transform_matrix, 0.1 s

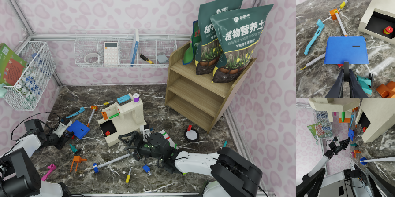R 212 55 168, 35 91 -21, -11 -18 -98, 94. L 305 368 64, 55 -32 -77, -54 -84 -3, 10. Camera -122 -55 879, 64 0 -77, -1 -100 -1
right matrix: 0.931 -0.110 0.347 0.212 -0.362 -0.181 0.914 0.055 -0.038 -0.977 -0.208 0.168; gripper: 0.094
left matrix: 0.639 -0.542 0.547 0.305 -0.437 -0.840 -0.322 0.368 0.634 -0.033 -0.773 0.064; gripper: 0.010

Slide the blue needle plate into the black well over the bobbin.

right matrix: 0.931 -0.110 0.347 0.212 -0.362 -0.181 0.914 0.055 -0.038 -0.977 -0.209 0.168
left matrix: 0.529 -0.722 0.446 0.300 -0.542 -0.692 -0.478 0.342 0.654 0.011 -0.757 0.069; gripper: 0.000
